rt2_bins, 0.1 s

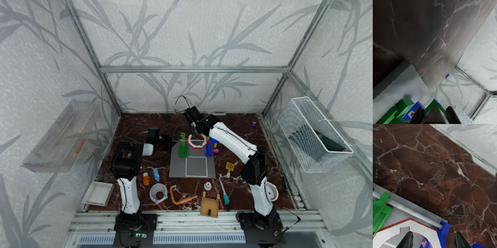R 435 -10 208, 63 -2 -78, 39 -85 34, 43. L 452 127 54, 50 -71 -49, 68 -2 73, 22. Camera -111 61 894, 64 -1 -77, -1 -100 0

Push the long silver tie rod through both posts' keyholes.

0 128 128 128 128 128 128 135 127 126 130 126 127 124 255
